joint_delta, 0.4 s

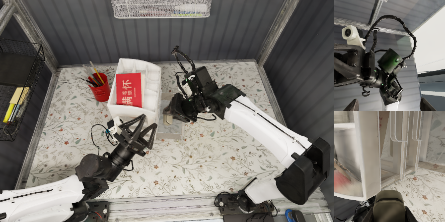R joints 33 85 76 -44 -25 53, 280 -32 229, 21 66 -72, -10 -72 -68, 27. L joints -62 58 18 61 -17 -96, 197 37 316, 68 -66 32, -8 38 92, 70. Camera -94 -2 851, 53 -3 -85, -5 -100 0

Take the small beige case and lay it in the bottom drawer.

R488580499510582453473 L553443551309576572510
